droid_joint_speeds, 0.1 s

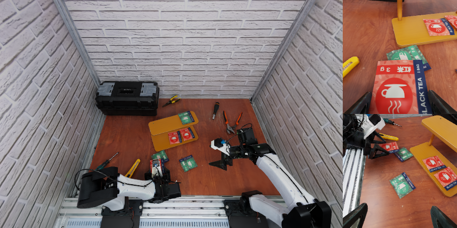R joints 10 62 47 -49 -50 -58, 207 -140 185, 15 80 -58, 98 -19 -1, 89. L joints -79 83 30 -31 -57 -84, 174 138 57, 83 11 -55, 14 -99 1, 77. Camera -115 62 931, 61 0 -79, 0 -100 0

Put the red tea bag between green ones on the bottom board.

[0.00, 0.00, 0.00, 0.00, 0.00, 0.00, 0.00, 0.43, 0.28, 0.21, 0.59, -0.11, 0.55, 0.19]
